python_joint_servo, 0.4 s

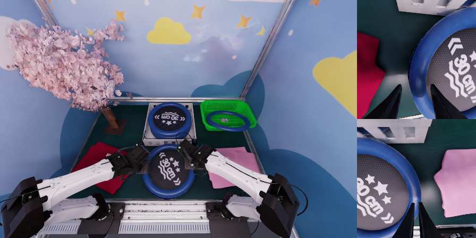R joints 46 76 54 -55 14 45, 204 -149 100, 29 -3 -96, -3 -100 3, 10. L joints -46 74 42 -40 -6 -46, 195 130 65, 30 -14 -94, 1 -99 14, 57. Camera -53 -55 795, 63 -1 -77, 0 -100 1
right.servo_j([0.798, 1.331, 0.941, -0.963, 0.238, 0.792])
right.gripper.move(0.010)
left.servo_j([-0.795, 1.295, 0.736, -0.694, -0.110, -0.811])
left.gripper.move(0.057)

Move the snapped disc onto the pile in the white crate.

right.servo_j([0.475, 1.400, 1.305, -1.255, 0.314, 0.828])
right.gripper.move(0.052)
left.servo_j([-0.773, 1.296, 0.657, -0.546, -0.076, -0.796])
left.gripper.move(0.054)
